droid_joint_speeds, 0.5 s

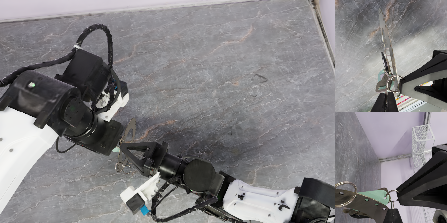R joints 56 104 33 69 -4 -78, 250 86 159, 50 86 -2, 19 -8 98, 2. L joints -30 99 94 -83 12 0, 262 117 180, -8 -19 -98, -49 -85 20, 2. Camera 127 3 741, 33 -3 -94, -11 -99 0

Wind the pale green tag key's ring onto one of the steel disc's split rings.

[0.00, 0.01, -0.02, 0.03, 0.00, 0.00, 1.00, 0.00, 0.00, 0.01, -0.01, 0.00, 0.00, 1.00]
